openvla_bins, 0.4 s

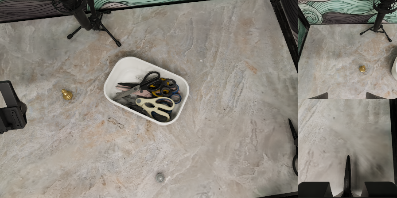R 442 130 703, -23 -14 96, 97 -9 22, 13. L -320 27 541, -11 -47 88, 99 -12 6, 74. Camera 735, 0 -33 -94

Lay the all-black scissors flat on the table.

128 129 131 129 127 128 0 128 128 128 128 128 128 255
